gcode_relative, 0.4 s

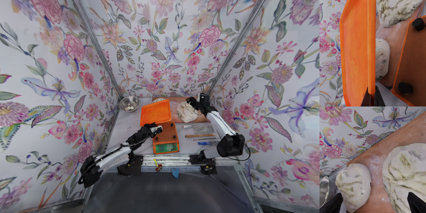R 440 -237 257, 80 23 -55, -18 -78 -60, 92. L 244 105 200, 84 -46 -30, -47 -32 -82, 3. Camera -127 59 893, 63 0 -78, 0 -100 0

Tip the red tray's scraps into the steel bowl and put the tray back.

T1 G91 G1 X0.0 Y0.0 Z0.0 A0.0 B0.0 C0.0 S93.2
T2 G91 G1 X-61.0 Y-38.8 Z-20.3 A13.8 B-1.3 C0.9 S0.0
